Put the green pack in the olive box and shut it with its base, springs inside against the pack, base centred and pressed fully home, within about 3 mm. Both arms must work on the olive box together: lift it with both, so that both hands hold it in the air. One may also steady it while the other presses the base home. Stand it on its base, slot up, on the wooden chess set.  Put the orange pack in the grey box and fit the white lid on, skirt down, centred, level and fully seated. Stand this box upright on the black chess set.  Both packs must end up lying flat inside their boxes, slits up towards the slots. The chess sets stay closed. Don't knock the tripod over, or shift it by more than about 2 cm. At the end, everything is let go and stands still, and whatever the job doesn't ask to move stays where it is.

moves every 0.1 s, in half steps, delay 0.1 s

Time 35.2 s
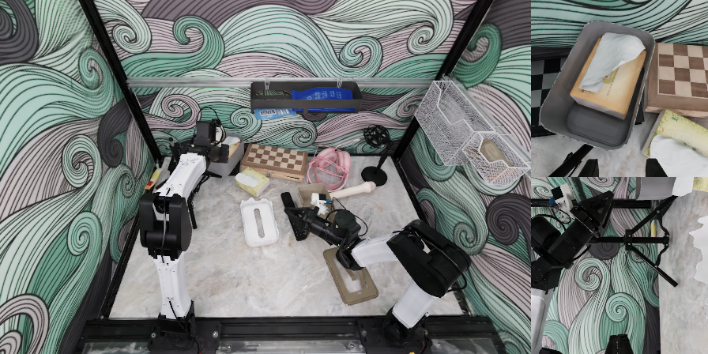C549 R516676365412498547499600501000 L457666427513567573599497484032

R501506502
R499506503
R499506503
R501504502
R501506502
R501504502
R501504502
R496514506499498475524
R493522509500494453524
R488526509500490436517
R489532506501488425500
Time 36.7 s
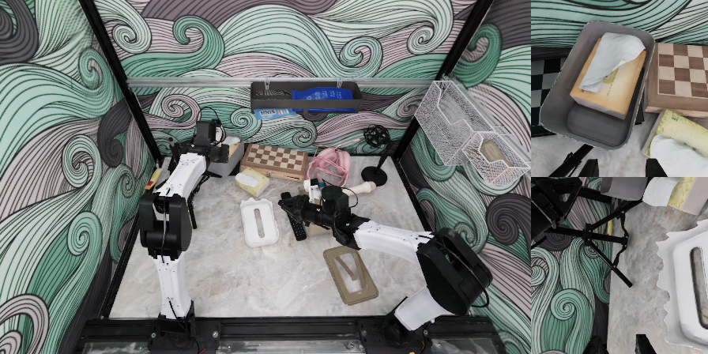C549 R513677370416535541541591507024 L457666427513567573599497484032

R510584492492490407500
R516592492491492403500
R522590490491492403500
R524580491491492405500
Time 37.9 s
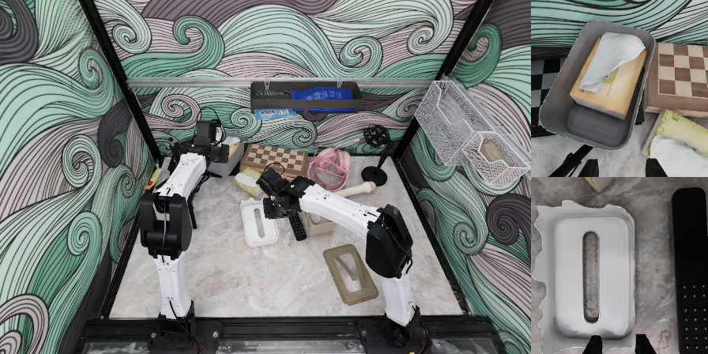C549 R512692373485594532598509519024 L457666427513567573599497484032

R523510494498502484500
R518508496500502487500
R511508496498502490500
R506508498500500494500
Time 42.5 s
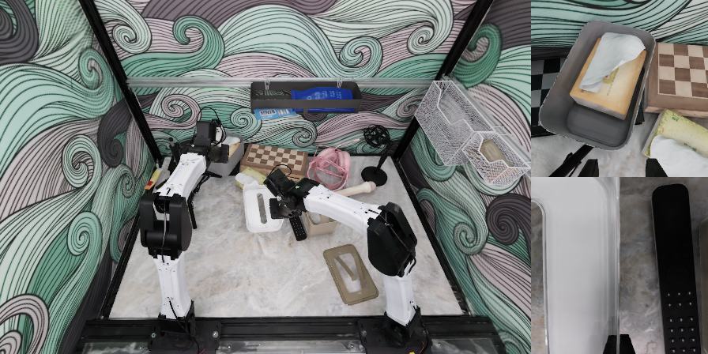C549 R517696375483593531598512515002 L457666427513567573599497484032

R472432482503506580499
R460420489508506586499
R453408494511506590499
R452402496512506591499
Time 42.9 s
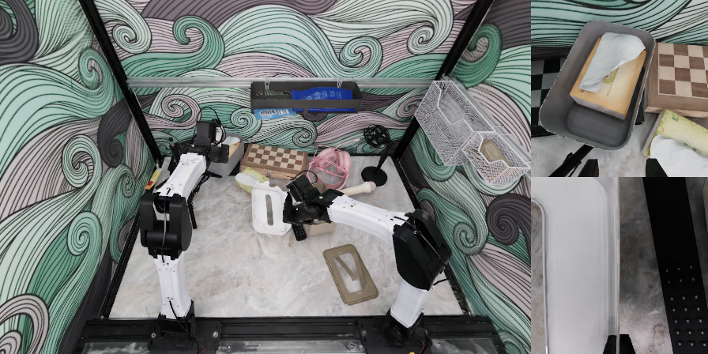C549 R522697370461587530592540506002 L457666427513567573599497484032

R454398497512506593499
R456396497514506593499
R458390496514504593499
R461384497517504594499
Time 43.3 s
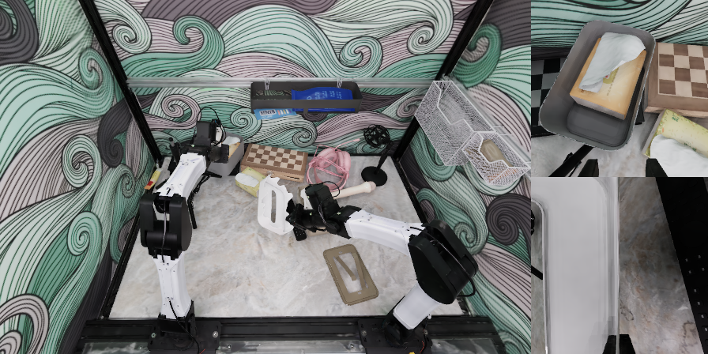C549 R521696368436569535573569497002 L457666427513567573599497484032

R463378497519504595499
R466376495519504595499
R468370494521504594499
R470366494524504596499
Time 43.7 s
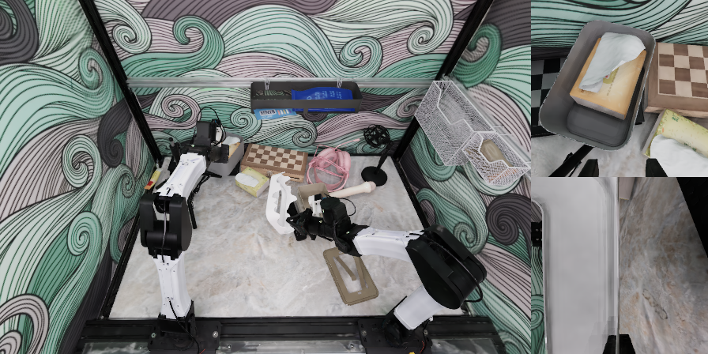C549 R520694366420543542544590491002 L457666427513567573599497484032

R475374490523504594499
R477392489519500572499
R480398492520496550499
R476400494523494534499
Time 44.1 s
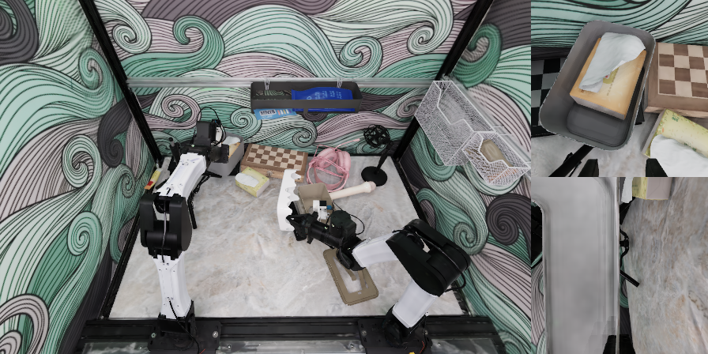C549 R519688366414515548512599491002 L457666427513567573599497484032

R478420493520492525499
R480438490516492515499
R480448490513492512499
R482458492512492509499
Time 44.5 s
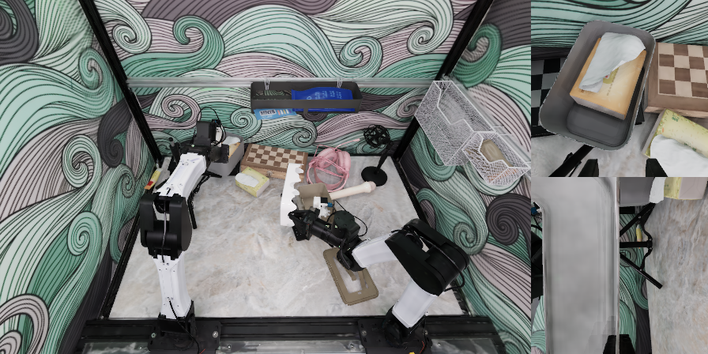C549 R518682366413505549503600495002 L457666427513567573599497484032

R488464496509494507499
R493470498508496505499
R497482497
R497490497
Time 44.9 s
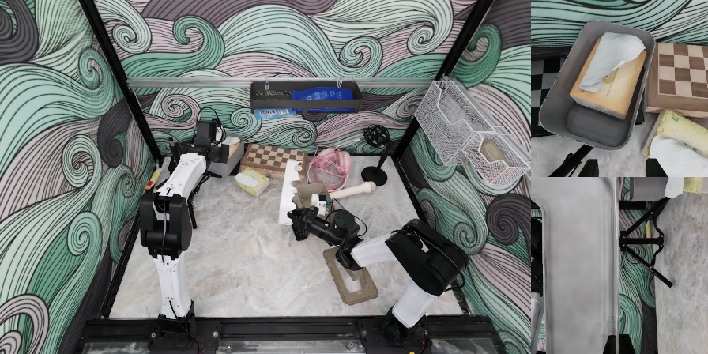C549 R516678366412500547500600499002 L457666427513567573599497484032

R497496499
hold
hold
hold
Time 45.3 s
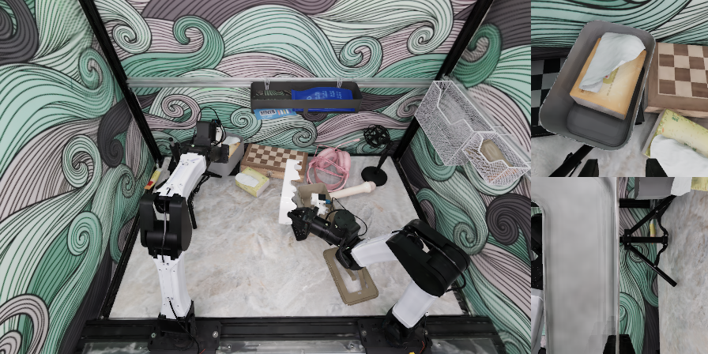C549 R516677365411499547499600500002 L457666427513567573599497484032

hold
L522492467496502478535
L543484436491504457535
L562474405488504438518
L572450393491504427500
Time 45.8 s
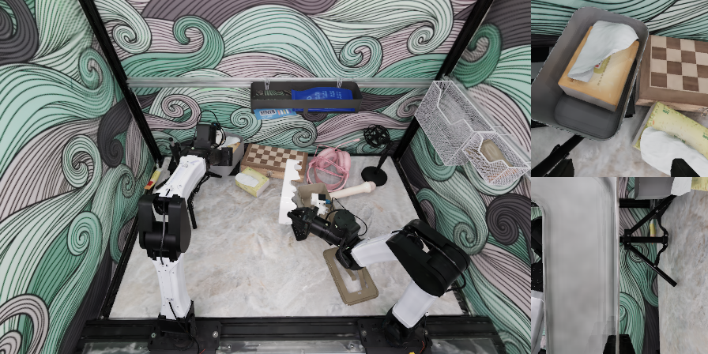C549 R516677365411499547499600500002 L460668423520568570598487485067

L578434393495504421500
L583434395494506417500
L588444396491508416500
L587450394489508417500
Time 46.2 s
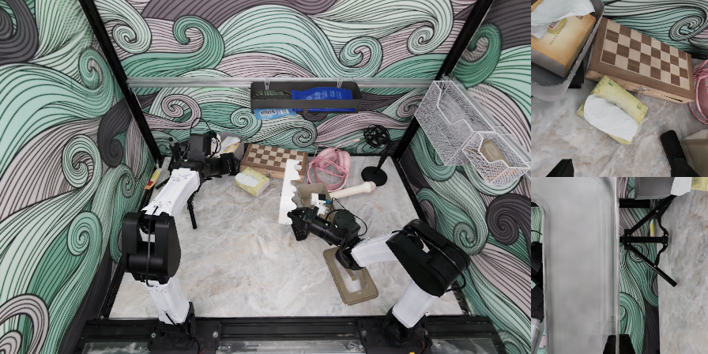C549 R516677365411499547499600500002 L468663407542560568587453487067

L587450394489508417500
L585444395491508416500
L582436396493506415500
L578434397493506415500
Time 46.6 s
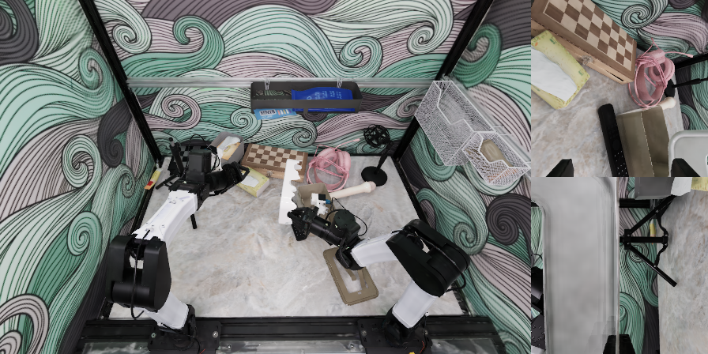C549 R516677365411499546499600501002 L478661392563545564563423492067

L576432398493506415500
L573430401495506415500
L564432411496504423500
L554432419498504429500
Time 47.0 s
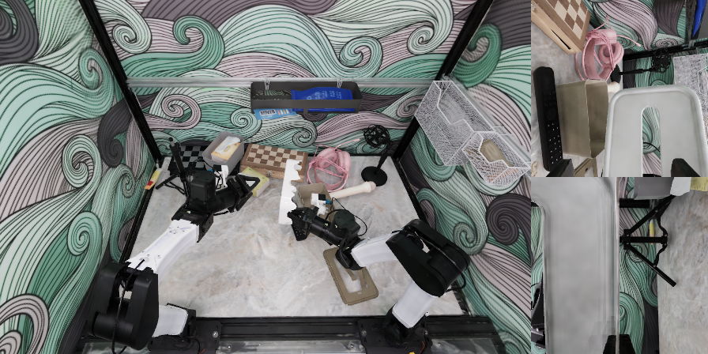C549 R516677365411499547499600500002 L490659376576522561529404497067

L537436442500500442500
L520444456501498455500
L504458477502496470500
L497470486504496482500
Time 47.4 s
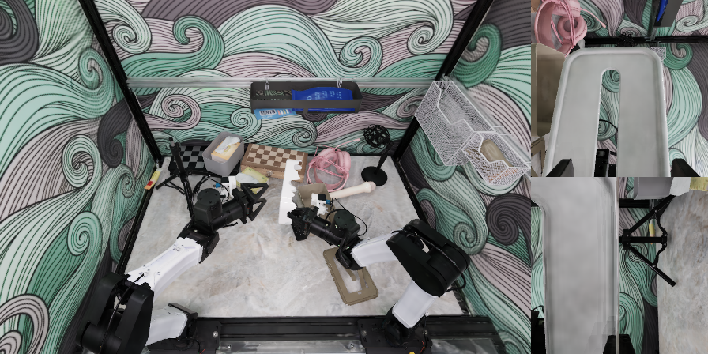C549 R516677365411499547499600500002 L497654367581503559504400500067

L493482492502496489500
L495490491502498493500
L496496489
L496498489
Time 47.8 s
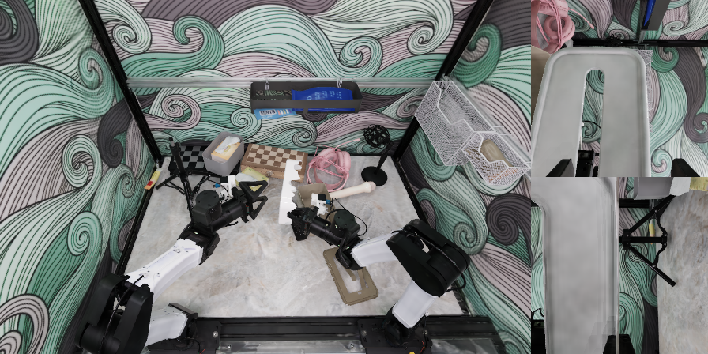C549 R516677365411499547499600500002 L497652367580498560498400499067

L497498491
L498496494
hold
hold
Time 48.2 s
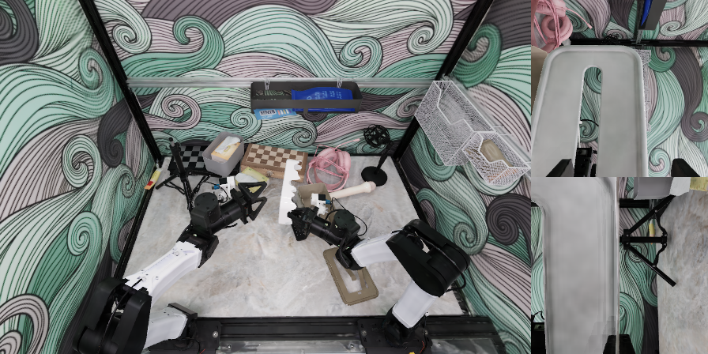C549 R516677365411499546499600500002 L497651366580497560497400498067

hold
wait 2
L515500505
L529498511503502501500
L540496515
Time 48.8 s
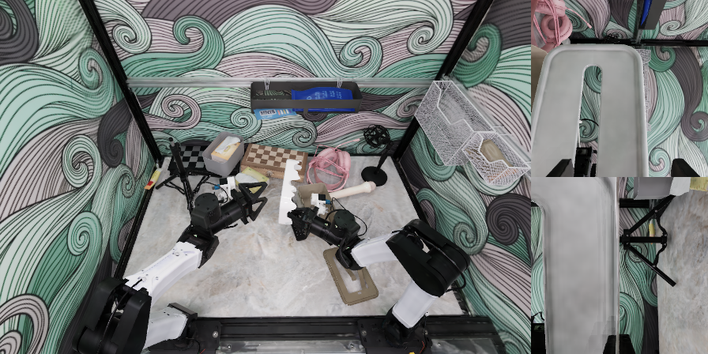C549 R516677365411499546499600500002 L498651365580497560497400498067

L542492523
L540484522
L539480520506498498500
L525484516506496498500
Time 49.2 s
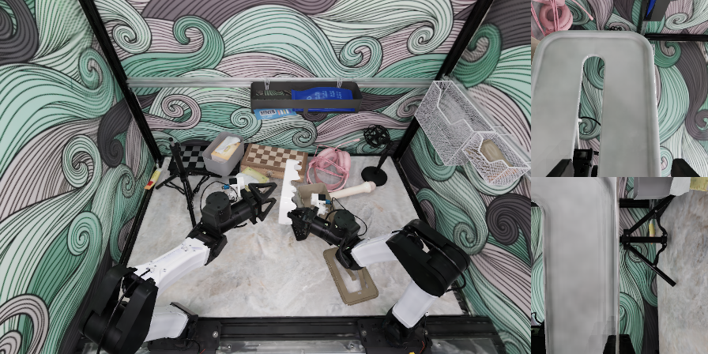C549 R516677365411499546499600500002 L505652366581498558497400500067

L521488518
L521488516
L525488516
L519488517
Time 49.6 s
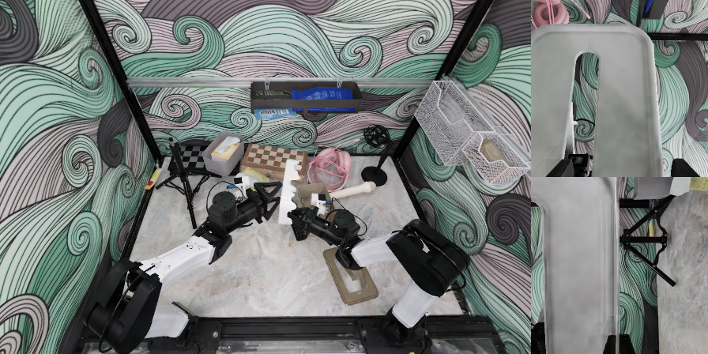C549 R516677365411499546499600500002 L508652366581497559497400499067

L516490515
L516490515
L522490513
L523490515
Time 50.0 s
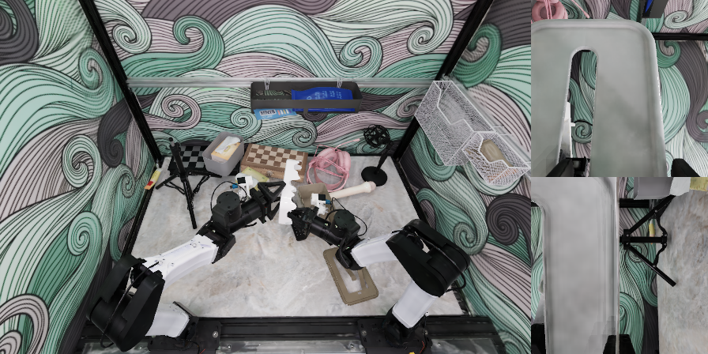C549 R516677365411499546499600500002 L511652367581497559497400499067

L518488515
L511490513
L507490512
L505492513
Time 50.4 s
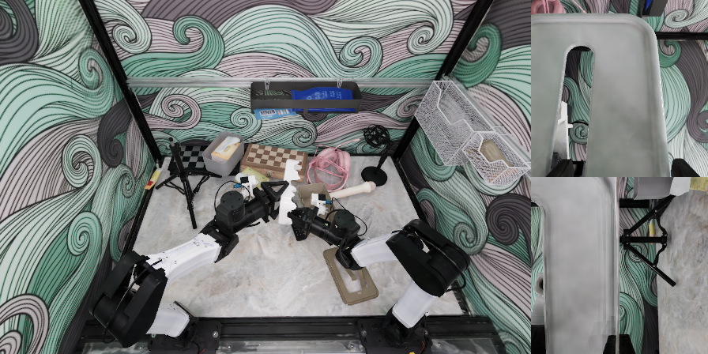C549 R516677365411499546499600500002 L513652367581497559497400498067

L506492511
L506492511
L505492509
L502494506
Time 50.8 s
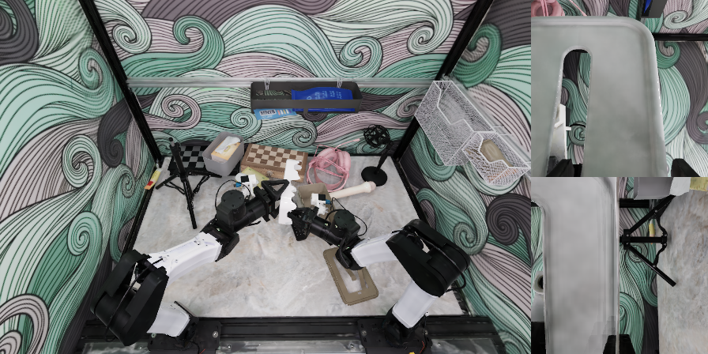C549 R516677365411499546499600500002 L513651368580496559497400498067

hold
hold
L501502502501502502460
L501502502500502500460
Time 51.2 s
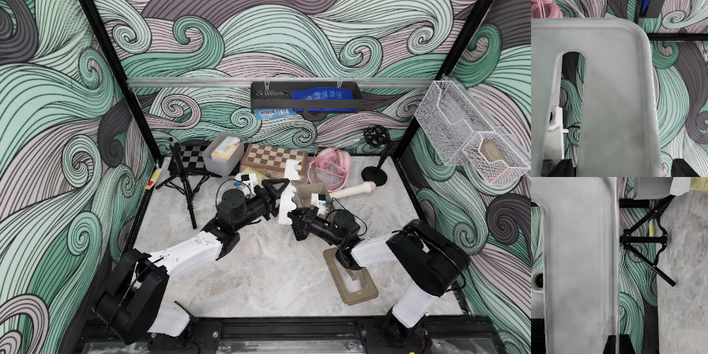C549 R516677365411499547499600501002 L513651368580496559497400497059

L500498500500500500460
L502498499500500500460
L500498500500500500460
hold
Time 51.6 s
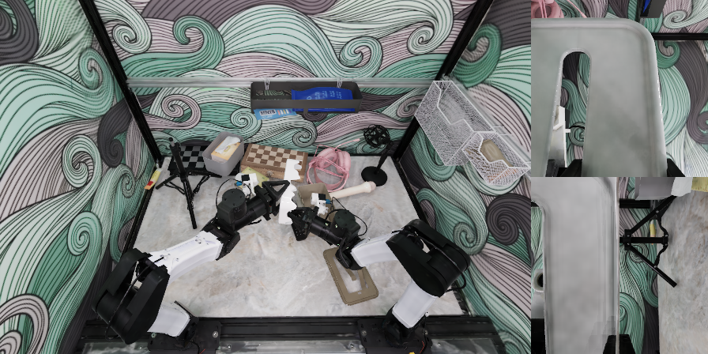C549 R516677365412499547499600501002 L513651368580496559497400498051

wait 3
R502502499497500499527
R501502497497500499527
R500502500497500499519
R500506500
R500508500 L499504498
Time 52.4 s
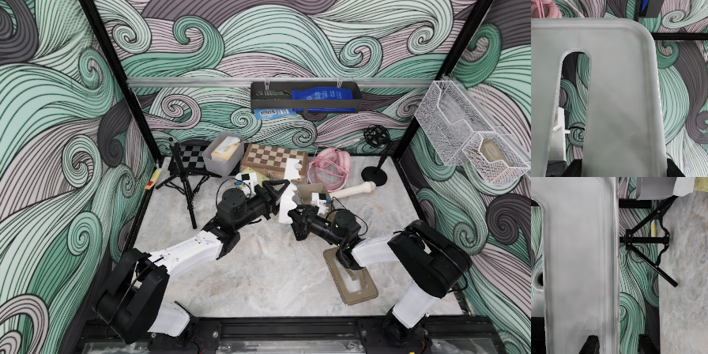C549 R516676365412499547499600501028 L514650369580496559497400497051

R500506500 L499504498
R526504497 L486504503
R553504494500502500500 L470504506
R574504488 L462504507
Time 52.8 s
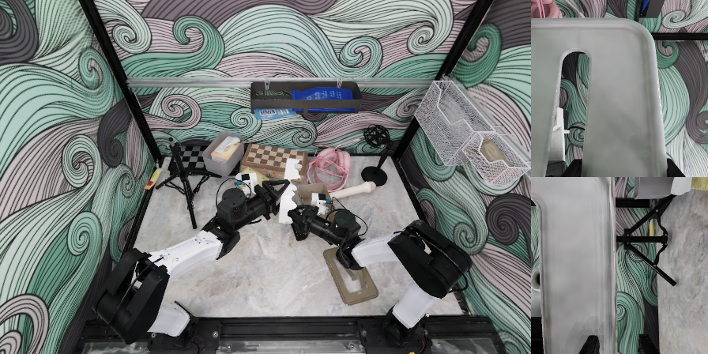C549 R517677365411500546500600500028 L513650369580496559497400497051

R583504487 L456504503
R572508470498488477540 L459512517507504521490
R564516453496478455540 L458520532515506541490
R560528442492470437529 L459524551519508557490
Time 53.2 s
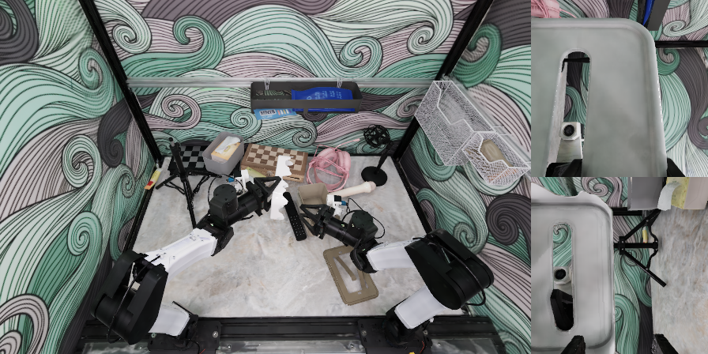C549 R530676364412504548504600500057 L506651373579499561502400496051

R558558437483466423509 L462526559523510564490
R559590434471464415505 L464544560519510572490
R565606426464464411500 L461564557516510575490
R574604416463464409500 L459566557515510576490
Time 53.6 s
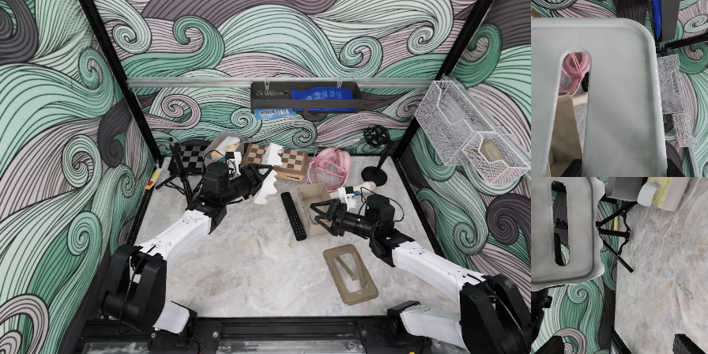C549 R539674359413530539535594505076 L499649385577514562530406483051

R579592408467464410500 L456562556515510576490
R582582404470464411500 L455558557516510575490
R584580404472464410500 L451556558516508575490
R589574410472466410500 L447558560517506577490
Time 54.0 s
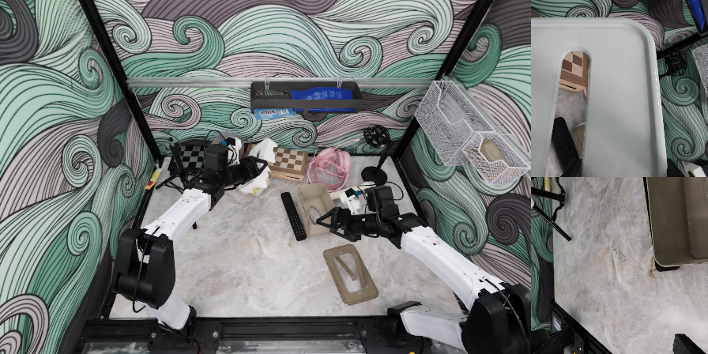C549 R550681351429566522569572505076 L493653396571534562560425472051

R593570415472468410500 L444556563517504577490
R593564417474468410500 L442554563519502576490
R597558420474468411500 L439552567519502576490
R592548431477472419500 L437550567519502576490
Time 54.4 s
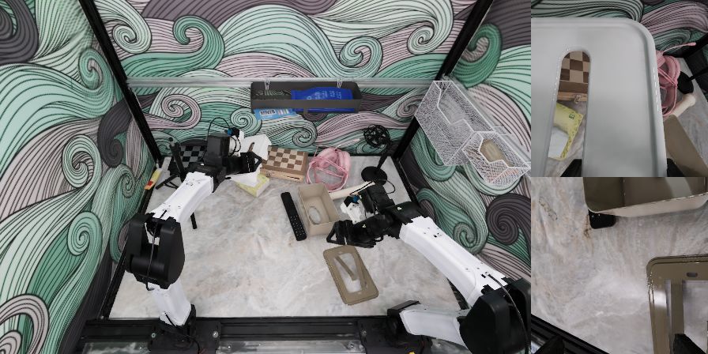C549 R561687341459591507591540513076 L487657407558549565581453463051

R586538439479476425500 L436544570519500576490
R572528453485482440500 L434542571519500576490
R559520462487488452500 L434540571519500576490
R544514475490494467500 L434538571520500574490
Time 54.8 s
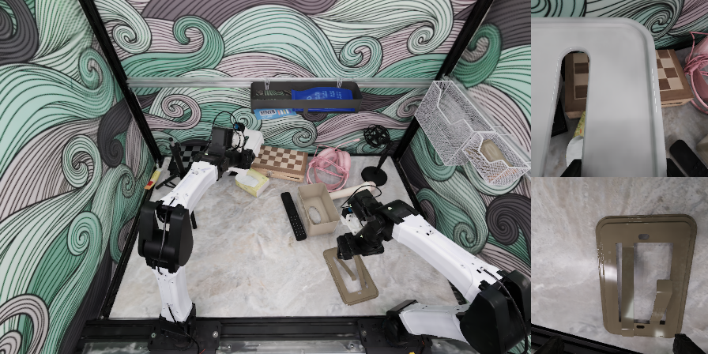C549 R570690334488599499597512523076 L482661419540559570590489458051

R531512480490496478500 L434538571519498570490
R524510483490498484500 L439538567515498560490
R518510485489500487500 L445532567513498553490
R515510484490500489500 L453528564510498539490
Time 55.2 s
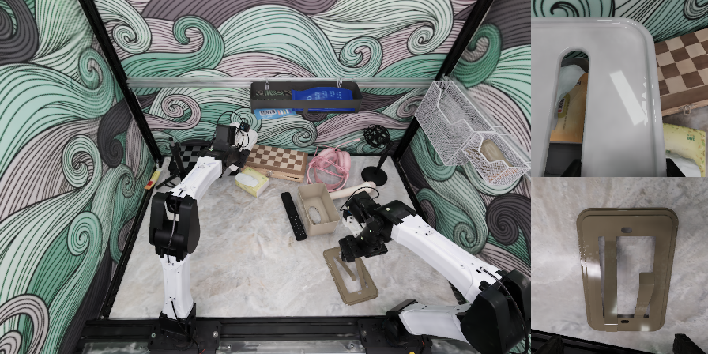C549 R573691334496600499597504525076 L476666429522563575587521456051

R514508484490500491500 L460526561508496527490
R510506488491500493500 L467528555502496516490
R507504491494500496500 L473532550499494509490
R504502494 L476536547496494506490
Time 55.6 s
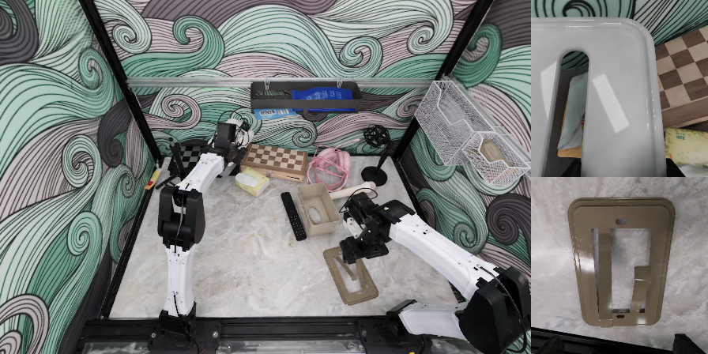C549 R575692332500600495597502525076 L472670438514562577584534457051

L477542542492494503490
L480538526492496501490
L483532511492496501490
L487522498492498501490
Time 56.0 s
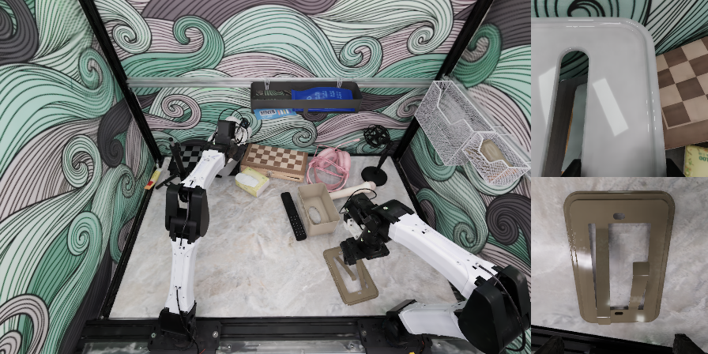C549 R575692332501600494597501525076 L470673445512563577584536458051

L493514498
L494512500
L494516500
L494516500
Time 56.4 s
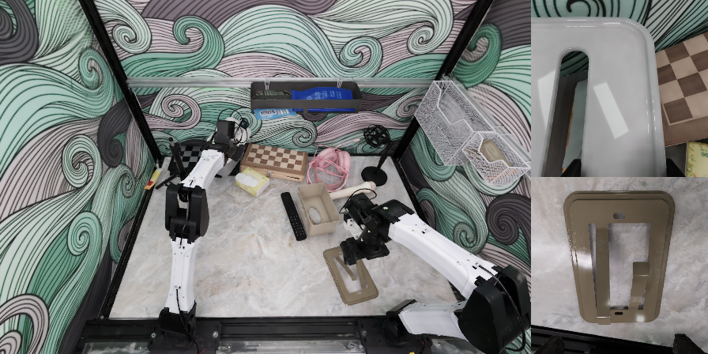C549 R575692332501600494597501525076 L469674445511564576583536458051

L494514500
L496506499
hold
L500496500
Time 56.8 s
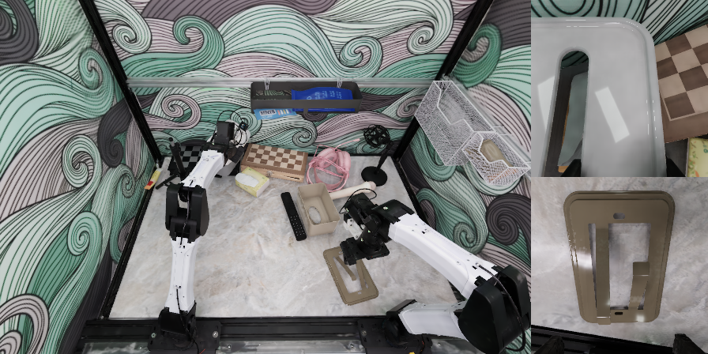C549 R575692332501600494597501525076 L468676445510566575583535458051

L502496499
L502496499
L502496499
hold
L502496499
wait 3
R504526501 L494498502
R509550501500502500500 L488500502
R510572498 L482502504
R506580500 L476504504
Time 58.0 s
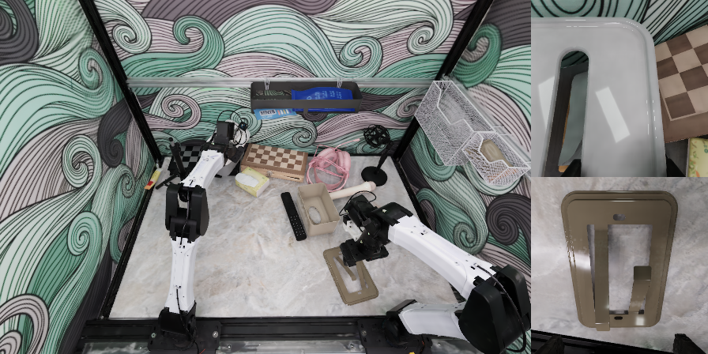C549 R576695331501600494597501525076 L468676445510566575584535458051

R500570506 L478506504
R499562509 L481508505500502500490
R498552511 L488510502497504497490
R499550509 L491512503495504493490
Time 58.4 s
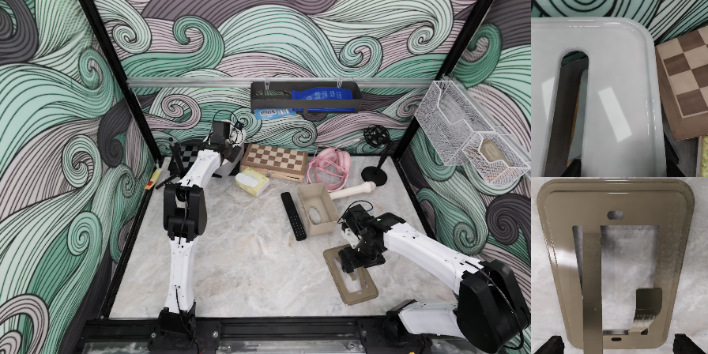C549 R576705331501600494597501525076 L465676445510566575585534459051

R500550506 L487514505493502486490
R503550501 L485518505488502479490
R503538501 L481524507483502472490
R504524501 L481528505482502468490
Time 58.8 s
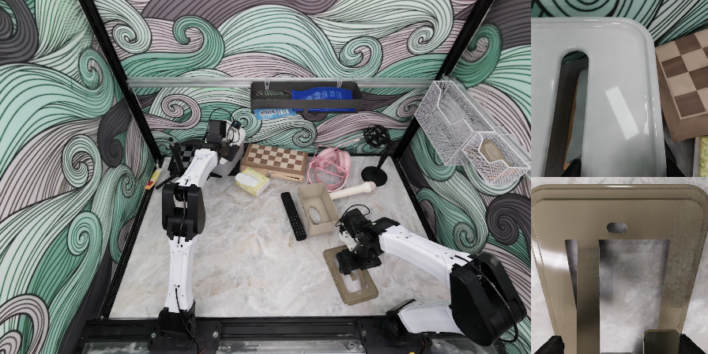C549 R576711331500600495597501525076 L463676446515566574586527458051

R504516499497502499469 L483534500480502467490
R505514496497502499469 L488536496478502468490
R506514494495502498483 L494538496479504471490
R505516492495502498493 L495540493480504473490
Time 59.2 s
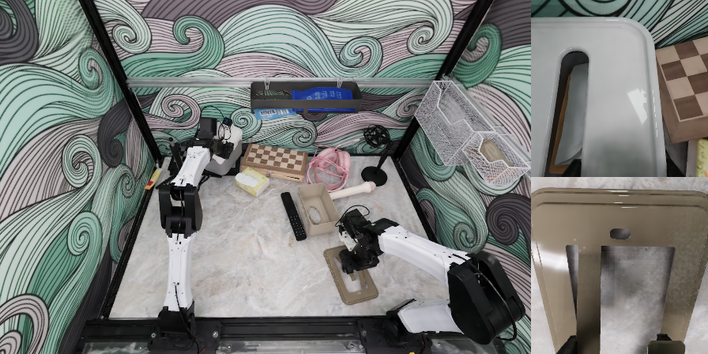C549 R576712332500600496597501525052 L459677448525567570589511457051

R505514492495502498493 L497540492482502481490
R505512492495502498493 L499538492484502486490
R505484492 L505536492488504491490
R505456492 L512536491490504495490
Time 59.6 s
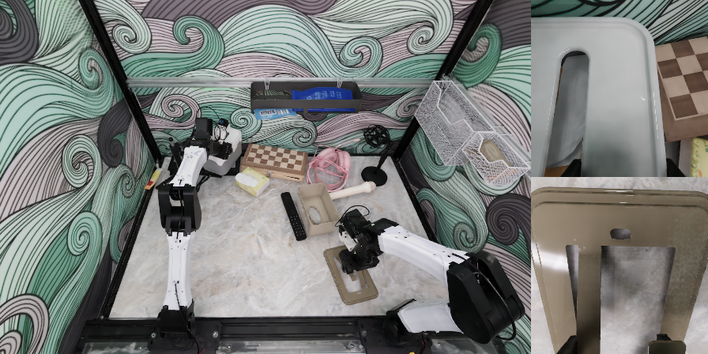C549 R576712332500600496597502526052 L458680448531568566590501457051

R504456494 L512532491490504495490
R493440498 L510532492490504497490
R485436499 L510532492490504497490
R482436498 L510530492492504496490
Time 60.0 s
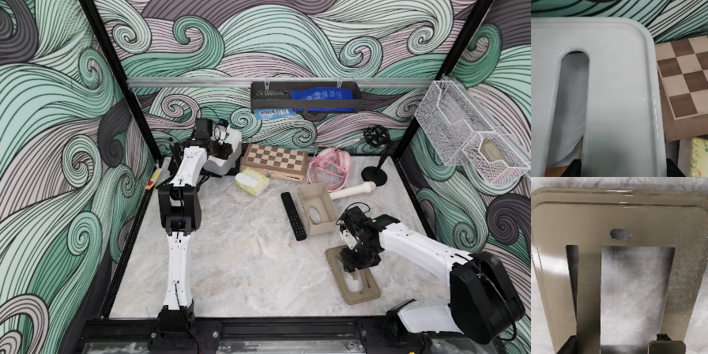C549 R576708332501600493597501525052 L458681448531568566590500457051

R473448497503506501490 L510528492492504496490
R472462493503508501490 L510526492492504496490
R471468496502508499504 L510526492492504496490
R474472499503508501500 L508524493493504498490
